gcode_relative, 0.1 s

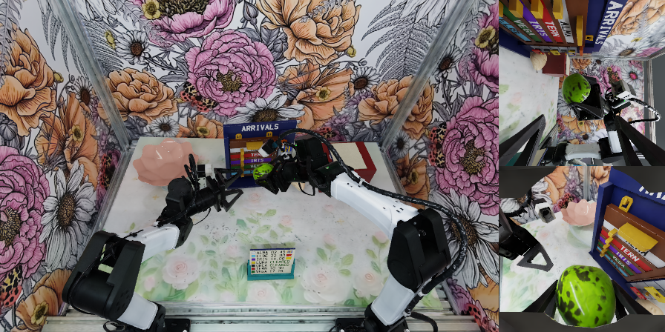R 396 -7 221, 40 73 -56, 87 -49 -2, 72. L 350 75 233, 52 -86 -1, 1 -1 100, 92. Camera -140 58 887, 65 -2 -76, -1 -100 2

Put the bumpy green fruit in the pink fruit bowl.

T1 G91 G1 X-0.3 Y0.0 Z1.3 A0.1 B-0.3 C0.0 S69.4
T2 G91 G1 X-0.3 Y-0.2 Z-0.4
